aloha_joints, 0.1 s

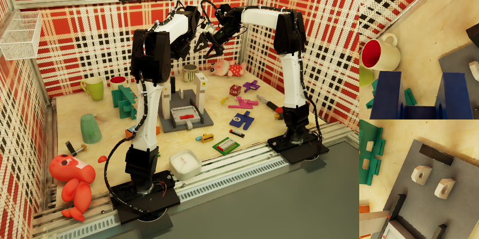R joints 10 111 109 -55 -35 8, 455 -124 239, 33 64 -70, 32 -77 -55, 92. L joints -44 112 114 -58 -36 7, 418 50 269, 74 11 -67, -38 -74 -55, 24. Camera -517 394 640, 75 -32 -58, -39 -92 0
[-0.766, 1.949, 1.992, -1.005, -0.631, 0.114, 0.26, 0.178, 1.943, 1.901, -0.964, -0.611, 0.134, 1.00]

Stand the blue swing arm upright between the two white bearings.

[-0.761, 2.007, 1.977, -0.749, -0.646, 0.017, 0.00, 0.178, 1.943, 1.902, -0.964, -0.611, 0.134, 1.00]
